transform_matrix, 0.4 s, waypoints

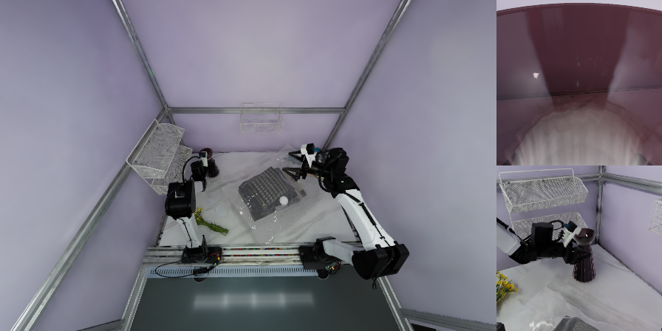R 308 -118 397, 43 90 -11, 90 -43 -1, 93. L 535 329 145, 97 -10 -24, -10 -99 2, 67. Camera -122 71 901, 63 -1 -78, -1 -100 0
right matrix: 0.059 0.900 0.431 0.308 0.097 -0.435 0.895 -0.118 0.994 -0.011 -0.113 0.397; gripper: 0.093
left matrix: 0.240 -0.099 0.966 0.535 -0.004 -0.995 -0.101 0.329 0.971 0.021 -0.239 0.145; gripper: 0.067

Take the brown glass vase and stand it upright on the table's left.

right matrix: 0.055 0.900 0.432 0.308 0.098 -0.435 0.895 -0.118 0.994 -0.007 -0.112 0.398; gripper: 0.094
left matrix: 0.211 -0.082 0.974 0.534 -0.008 -0.997 -0.082 0.332 0.977 0.009 -0.211 0.144; gripper: 0.056
